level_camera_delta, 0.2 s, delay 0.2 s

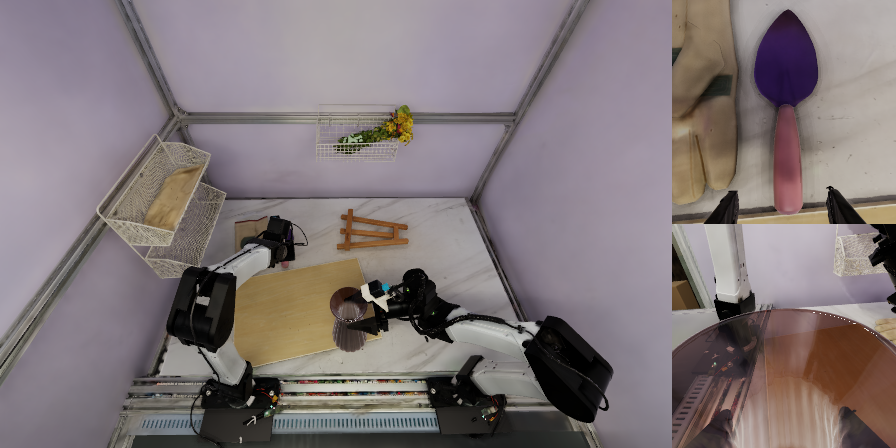R 43 701 279, -98 18 -9, -7 8 99, 64. L -186 798 536, -8 83 56, 99 0 13, 51. Camera 882, 0 77 64, 100 -1 0

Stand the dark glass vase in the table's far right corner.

R499439501506500506459 L500500500500500500499
